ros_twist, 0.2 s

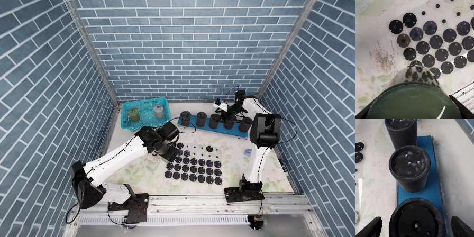R 453 -239 140, 23 68 -69, 94 -34 -2, 82. L 182 92 202, 25 -17 -95, -58 -81 -1, 78. Camera -154 53 883, 63 -3 -78, -6 -100 -1

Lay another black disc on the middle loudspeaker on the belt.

right_twist: {linear: {x: 0.000, y: 0.000, z: 0.000}, angular: {x: 0.00, y: 0.00, z: 0.00}}
right_gripper: {position: 0.084}
left_twist: {linear: {x: 0.000, y: 0.000, z: 0.000}, angular: {x: 0.00, y: 0.00, z: 0.00}}
left_gripper: {position: 0.066}
